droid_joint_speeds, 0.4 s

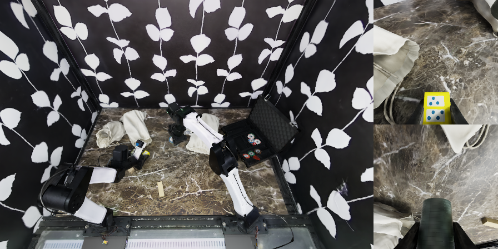R joints 37 134 130 -74 -12 102, 384 19 120, 4 29 -96, -90 -40 -16, 39. L joints -11 89 23 29 19 14, 339 181 46, 67 -48 -57, -57 -82 2, 28. Camera -120 -39 877, 63 -1 -77, -1 -100 1

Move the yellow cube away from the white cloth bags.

[-0.11, -0.14, -0.11, -0.09, 0.31, -0.14, 0.65, -0.35, 0.05, 0.03, 0.05, -0.12, -0.07, 0.76]
